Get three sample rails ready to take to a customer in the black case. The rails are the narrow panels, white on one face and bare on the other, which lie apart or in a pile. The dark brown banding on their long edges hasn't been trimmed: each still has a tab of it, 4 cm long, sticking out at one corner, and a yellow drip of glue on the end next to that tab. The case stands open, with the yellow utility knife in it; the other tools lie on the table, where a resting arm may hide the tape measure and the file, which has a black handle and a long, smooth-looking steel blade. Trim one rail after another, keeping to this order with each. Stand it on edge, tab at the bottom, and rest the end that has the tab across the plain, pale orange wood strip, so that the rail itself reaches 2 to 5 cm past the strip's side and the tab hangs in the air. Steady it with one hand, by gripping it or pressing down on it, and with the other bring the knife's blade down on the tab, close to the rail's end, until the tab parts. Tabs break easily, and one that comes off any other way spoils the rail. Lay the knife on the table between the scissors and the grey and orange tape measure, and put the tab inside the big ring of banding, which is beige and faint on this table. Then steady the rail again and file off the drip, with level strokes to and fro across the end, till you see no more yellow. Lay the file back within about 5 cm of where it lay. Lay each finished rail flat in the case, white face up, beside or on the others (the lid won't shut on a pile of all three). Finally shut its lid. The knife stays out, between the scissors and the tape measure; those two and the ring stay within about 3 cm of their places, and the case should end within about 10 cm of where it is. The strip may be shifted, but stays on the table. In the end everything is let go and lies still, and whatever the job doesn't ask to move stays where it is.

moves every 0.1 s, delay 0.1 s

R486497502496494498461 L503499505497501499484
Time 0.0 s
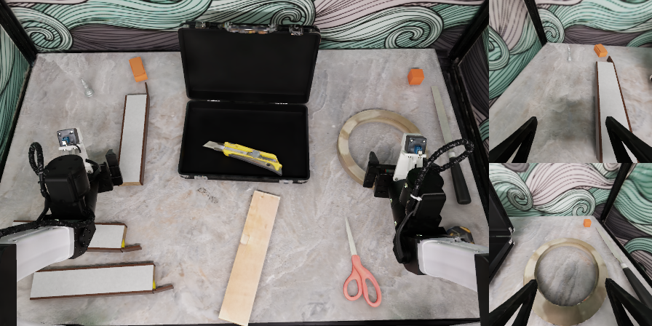C563 R580688350516539591599493485093 L415691353480548585598504521093

R473494504493488496461 L507497510494502499484
R461490506490483494480 L510495515492503498492
R455487508489480494500 L512493518491503498500
R454492505486480493500 L513498515489503497500
R455497502484479493500 L513503512487503497500
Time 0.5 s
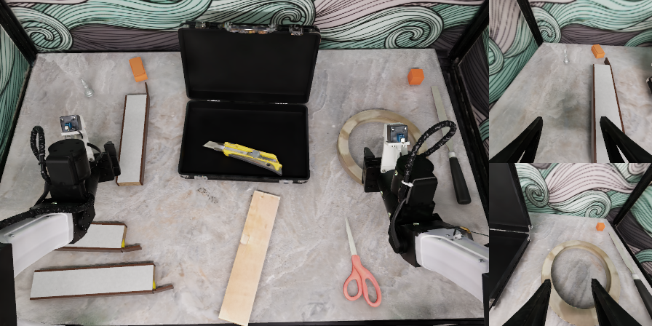C563 R568683353504546589599486503055 L418688359482554582598505518078

R455500500483479492500 L513505511486503497500
R456500499484479492500 L514504511486503497500
R455501498484478492500 L514503511486503497500
R456506497483478492500 L514503510487503497500
R457510497482478492500 L513503510487503497500
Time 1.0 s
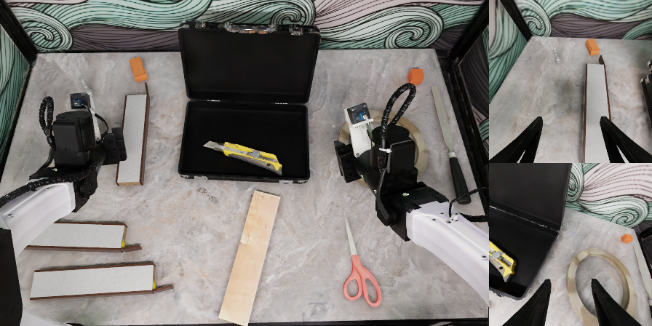C563 R552679356488557581594481527055 L422687364486564575599505514078

R457510496482478492500 L514503510486503496500
R457510495482477492500 L514502510486503496500
R457510494482477492500 L514502510487503497500
R458512493482477492500 L514505508487503497500
R459514492482476492500 L514507507487503497500
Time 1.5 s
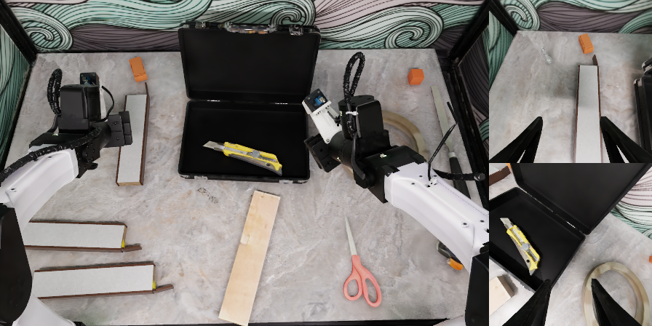C563 R536680359476572565582480554055 L426686371491574567599504509078

R460516491481476492500 L513508507487503497500
R461516490481476492500 L513508507487503497500
R461515489481476492500 L513509507488503497500
R462514487481476492500 L513510507488503497500
R463515486481476492500 L513512506488503497500
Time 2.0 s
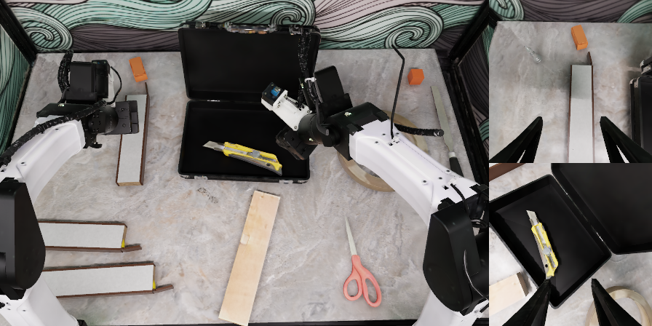C563 R520683362468584544562484577055 L429687376495582557600502505078

R464516485481476492500 L513513507488503497500
R468519483482480493500 L512514505489503498500
R473521481484484494500 L511513504490502498500
R480520480486488495500 L510512502491502498500
R484518482489492496500 L508508500493501499500
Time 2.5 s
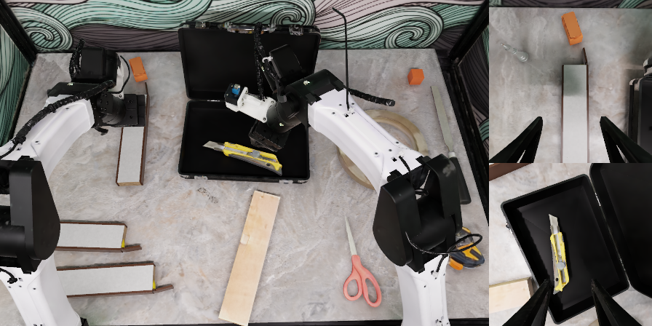C563 R506687363468592522541492591055 L433692380499589546600500502078

R487516486491494498500 L506505498495501499500
R489514488493496499500 L505503497497501499500
R490513490494497500500 L504502498
R490512491495497500500 L504501500
R489511492495497500500 L503501500
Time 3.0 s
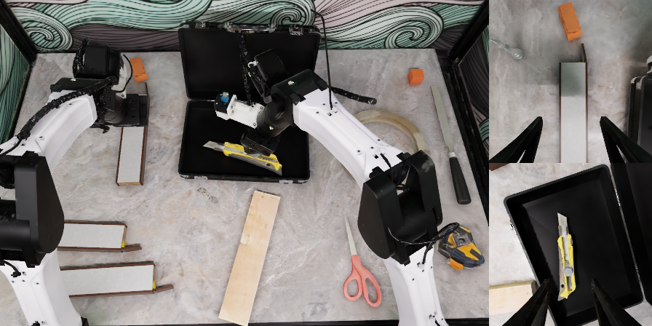C563 R503691361469593518538495593055 L433693380499590544600500502078

R488511493496498500500 L503501500
R488510494496498500500 L503501500
R491508493496498500500 L502501500
R494506494496499501500
R496505494496499500500
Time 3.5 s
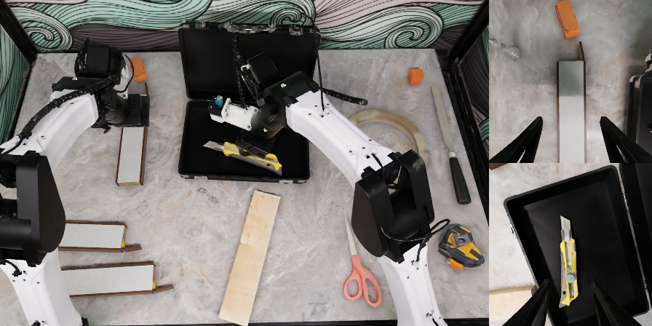C563 R500693361469594517536495593055 L434693380500590543600500501078

R496505494496499500500
R496505494496499500500
R497505493496499500500
R498504493496499500500
R498502495
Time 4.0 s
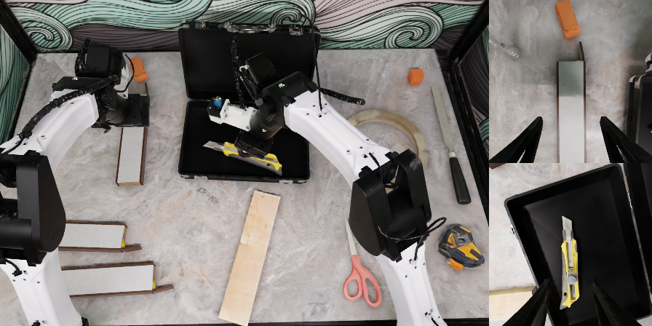C563 R500694360469594515535497593055 L434693380500590543600499501078

R499500498
hold
hold
hold
hold
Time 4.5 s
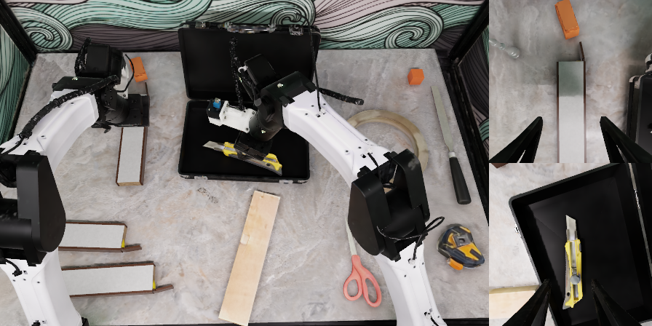C563 R499694360469594513535499594055 L434693380500590543600499501078

R500511502 L500511501
R500519503 L500520501
R500522503 L500522501
R501525501 L500526499
R501523501 L500524499
R501519501 L500521500
R501516502 L500518499
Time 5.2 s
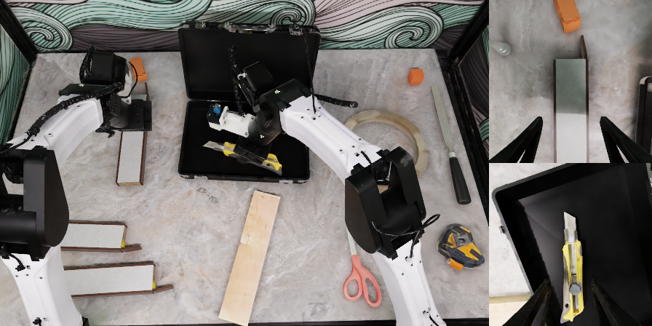C563 R499701360469594513535499594055 L434700381500590543600499501078

R501515501 L500516499
R501515501 L500515498
R502516499 L500515498
R502516499 L500516497
R503515499 L499516497
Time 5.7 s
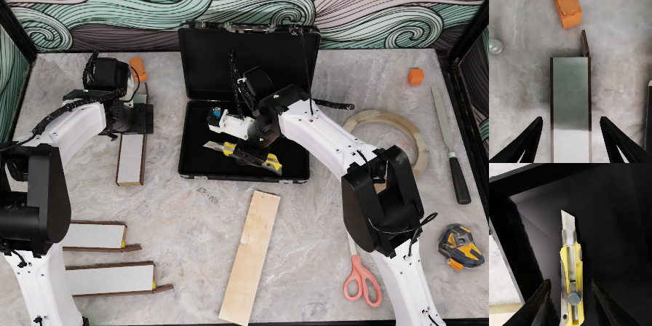C563 R499704361469594513535498594055 L434704381500590543600499501078

R502511499 L500513496
R503509499 L500510497
R503507499 L499508496
R503507498 L499507496
R503507498 L499508496
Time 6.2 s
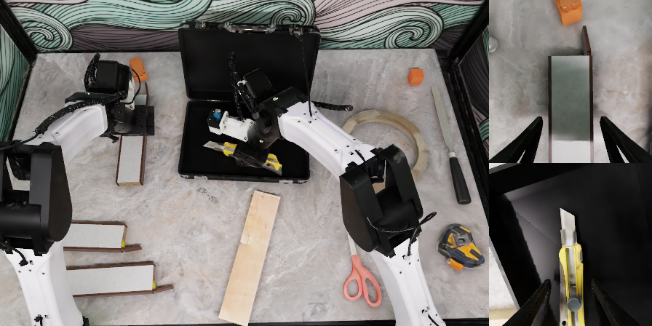C563 R499705361468594514535498594055 L434705381500590544600499501078

R503507498 L499508495
R503505498 L499506496
R502503500 L499504498
hold
hold
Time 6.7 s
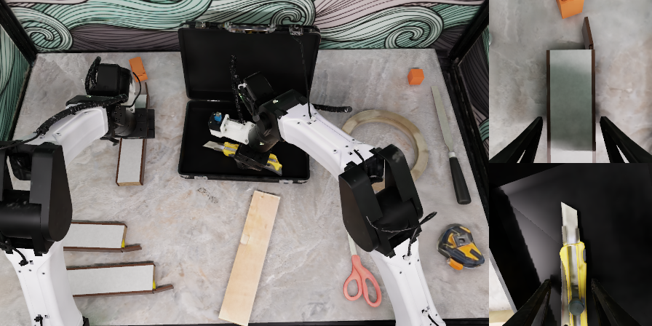C563 R499707360469594513535499594055 L434707380500590543600499501078

hold
hold
R500500500500499500460 L500501499499500500460
R500500500500499500460 L500500499499500500460
R501477498500500500465 L500483498500500500460
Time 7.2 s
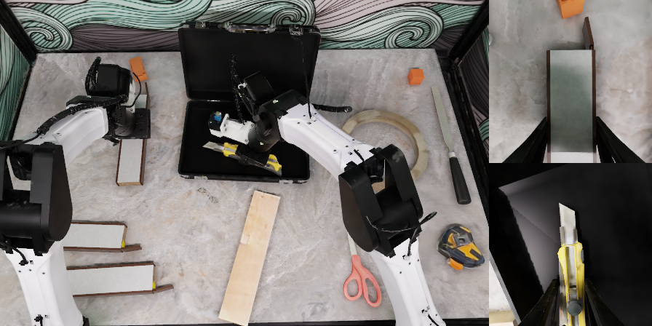C563 R499707360469594513535499594035 L434707380500590543600499501058

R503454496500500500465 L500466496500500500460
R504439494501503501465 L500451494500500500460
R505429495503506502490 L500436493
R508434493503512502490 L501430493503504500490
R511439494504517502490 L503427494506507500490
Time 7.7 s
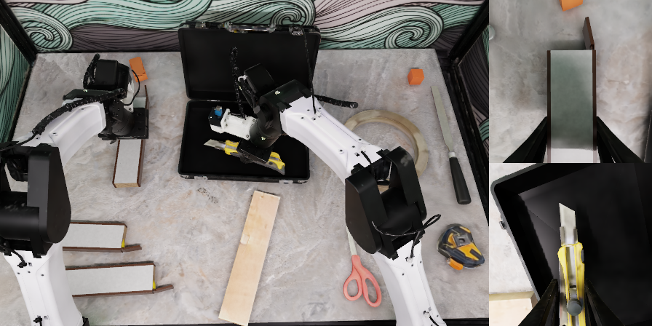C563 R500698358470595511537501593027 L434703377500593537600500501058

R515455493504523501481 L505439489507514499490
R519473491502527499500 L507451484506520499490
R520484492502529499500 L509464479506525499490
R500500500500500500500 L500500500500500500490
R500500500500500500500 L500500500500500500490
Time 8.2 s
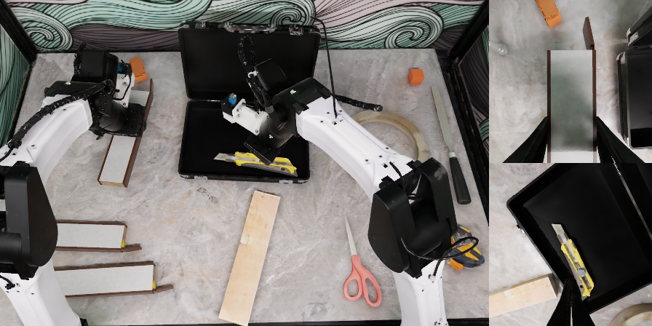C563 R506690353474595516560502580000 L437691370508593537599498484058

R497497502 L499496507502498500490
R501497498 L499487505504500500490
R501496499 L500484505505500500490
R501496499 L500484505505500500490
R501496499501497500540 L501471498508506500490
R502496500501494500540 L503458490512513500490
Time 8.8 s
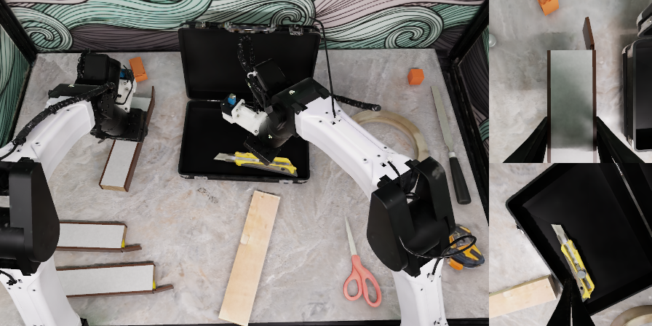C563 R505690354473595516557502582015 L437695370508593535599497485058

R502497500501494500537 L503456489512513500490
R501497500502492500513 L505451490514517499490
R501497500502490500506 L506455490514521499490
R502497501502488500500 L507468484510525499490
R503497502502488501500 L508475482507528499490
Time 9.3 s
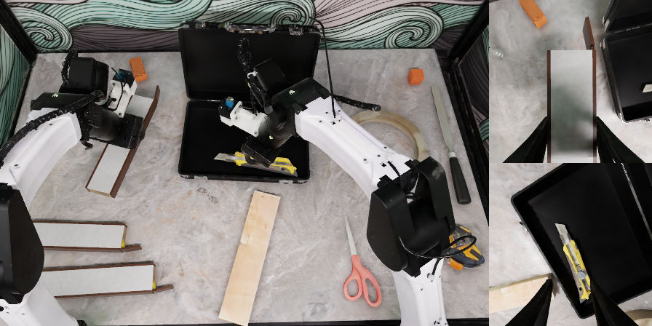C563 R505690354472595515550501586051 L438686364515591540595499469058

R504498503502488501500 L510480482506529499490
R504498504502488501500 L511482479505530499490
R503500503502488500500 L513483476505531499490
R502501503502488500500 L514482476505531498490
R501501504502488501500 L514482477505531498490
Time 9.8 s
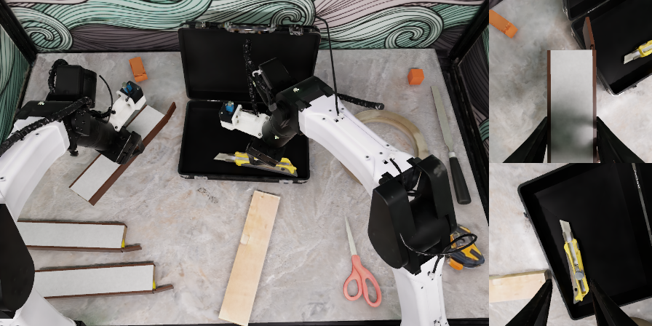C563 R506691354470595512538500593051 L440684356527590534580499440058

R501501504502489501500 L515483477505531497490
R501502505502490501500 L516485476504531497490
R501503505502491501500 L516486476504531497490
R501504505502491501500 L517486475504531497490
R501505505503491501500 L518486476504531496490
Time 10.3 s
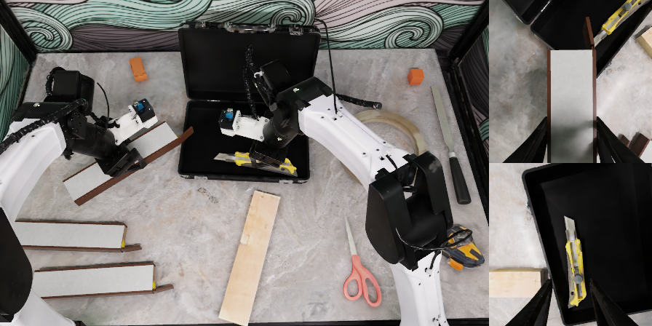C563 R506694354469595509526500596051 L443684348538590523554498416058

R500502505503493502500 L519487476503531496490
R500500505502496502500 L520487477503531495490
R501500503 L520488478503530495490
R502500502 L522488479502531495490
R501500502 L523490478501531495490
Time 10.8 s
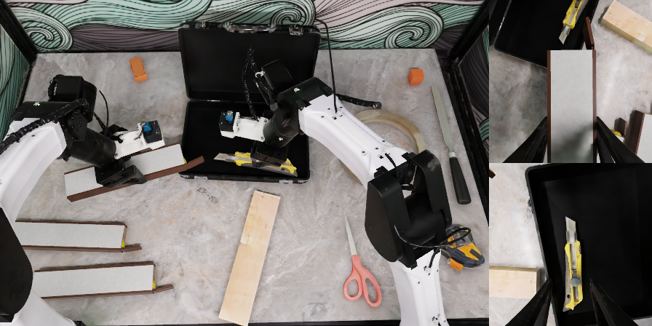C563 R506694354467594509521498598051 L446684341544589510523499403058

R501500502 L522492477500531495490
R501500501 L521493476500530495490
L520493475499530495490
L518498478499526495490
L516502480499522494490
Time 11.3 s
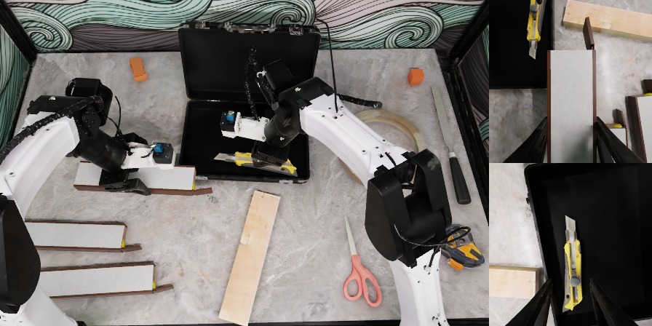C563 R507695355467594508520498598051 L452685335545589495489501401058

L513501484498516495490
L510503487497510495490
L509505487496506495490
L508506488496504495490
L508506489496503495490
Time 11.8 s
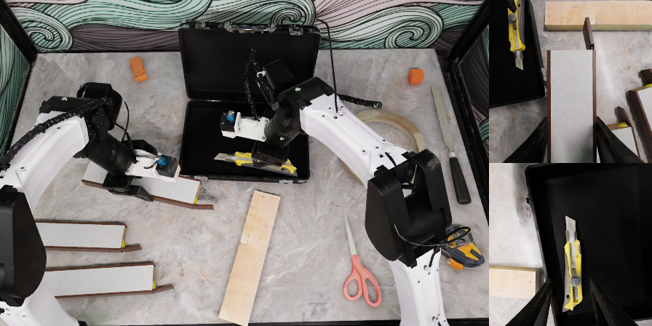C563 R507695355467594508520499598051 L453689332545589489474502404058

L508505492497503495490
L508504493497503495490
L508504492497503495490
L508502492497502495490
L508500491497502495490
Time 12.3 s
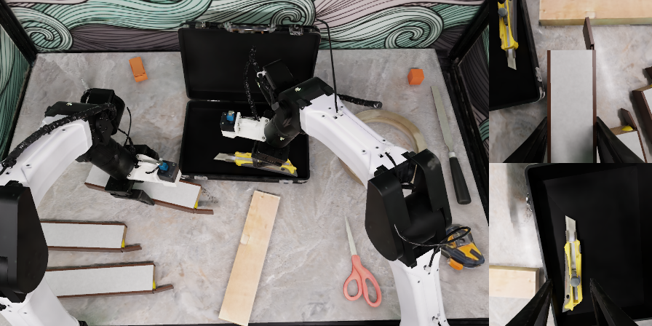C563 R507695355467594508520499598051 L453693332545589489472502404058

L508497492497501495490
L508496492497501495490
L508495491497501496490
L508495491496501496490
L507495492496501496490
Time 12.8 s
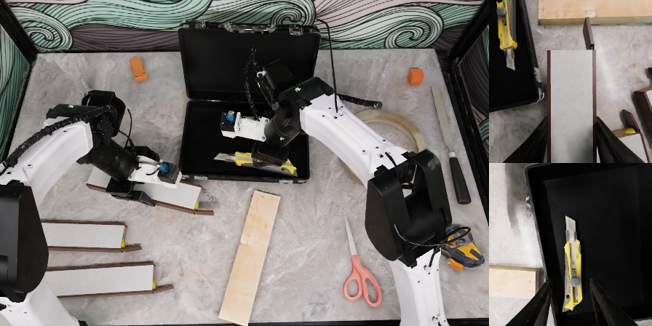C563 R507695355467594508520498598051 L454693332546588488472502404058

L505495493497501497490
L503497495
L501498497
hold
hold
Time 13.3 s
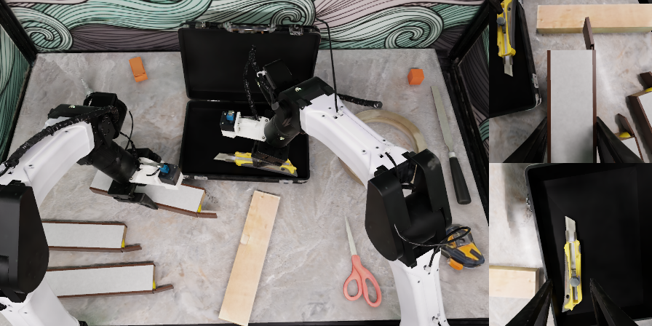C563 R507695355467594508520498598051 L455692330548586485471500404058

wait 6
R500511501 L500509500501500502490
R501521502 L500518499
R501522502 L499519499
R502528499 L498521500501500503490
R503530499 L498522503502499504490
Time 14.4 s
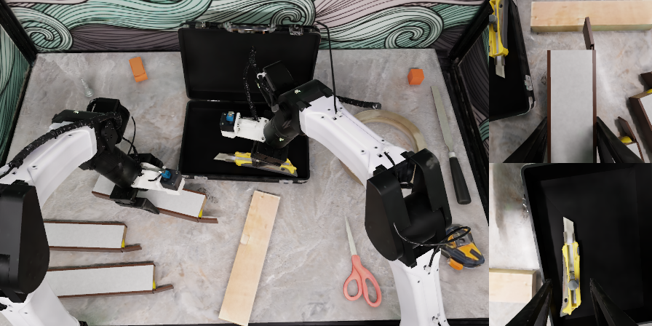C563 R506696356466593510520497598051 L456695328548586485470500404058

R503530499 L498522503501499504490
R503530498498500498500 L497522502500499504490
R503527499 L496520503500499504490
R504525498 L496519502500499503490
R504523497 L496517502500498503490
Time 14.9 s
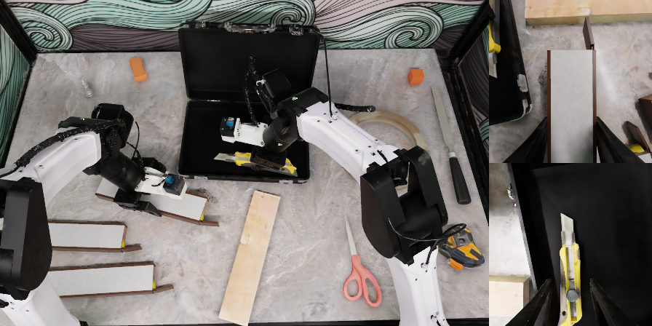C563 R506702356466593510520497598051 L456700329547587486469501405058

R504521497497500498500 L496517501500498503490
R504518496497500498500 L496517502499499503490
R504516496497500498500 L496518502499499503490
R504513497 L496516502499499503490
R504513497 L496512501500499503490
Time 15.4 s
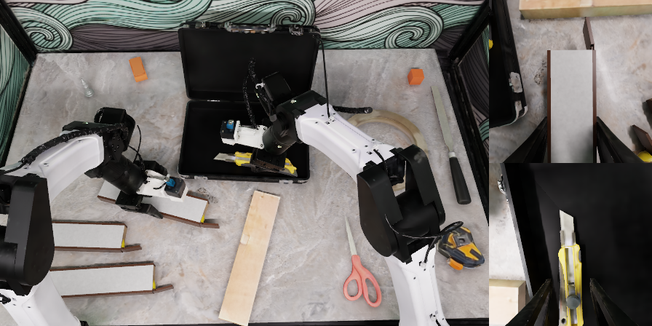C563 R506704356466594510520497598051 L456703329547587486470501405058

R504513497 L496510501500499503490
R504512497 L496509500499499503490
R503509497 L496509500499499503490
R502505498 L496509500499499503490
R501502499 L497508500499499503490
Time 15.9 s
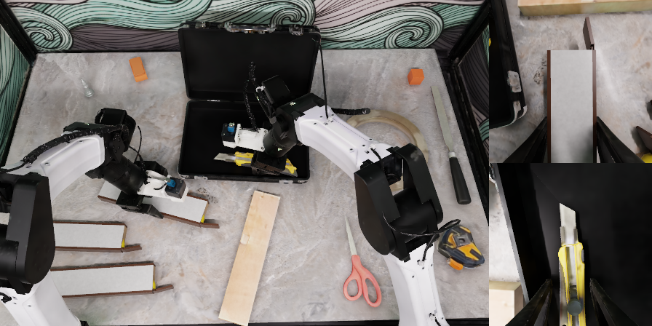C563 R507707355467594508520499598051 L456704329546587486469501405058

L498505500
L498503499
L499502499
hold
hold
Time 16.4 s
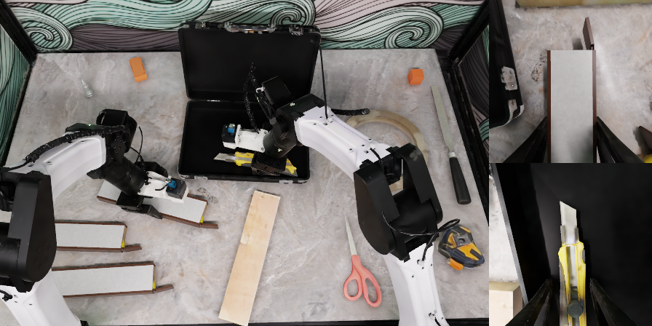C563 R507708355467594508520499598051 L455705329545588486470500405058

hold
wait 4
R500499500501500500460 L500501499499499500514
R500499500501500500460 L500501499499500500506
R501499501501500500464 L500501499499500500517
R501499500501500500464 L500499500500500499509
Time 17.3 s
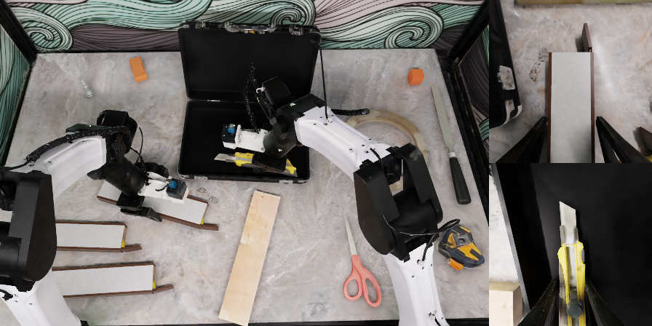C563 R507708355467594508520499598036 L455706329544588486471499404069

R500499500500500500464 L500498500501500499507
L500498500
L500498501
L501497502
R501479500 L501474502
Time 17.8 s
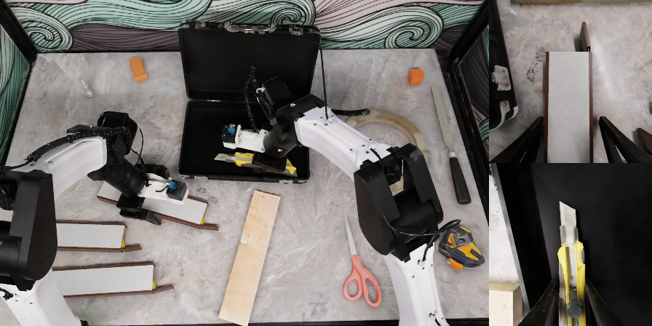C563 R507708355467594508520499598036 L455707328544588485471499404075

R501459500 L501451502501499499500
R501444501501502500490 L500437504502496500500
R500433502502504501490 L500432506503492499500
R502437499503509502490 L498447501500486500500
R504444496502513502490 L497463499497481500500
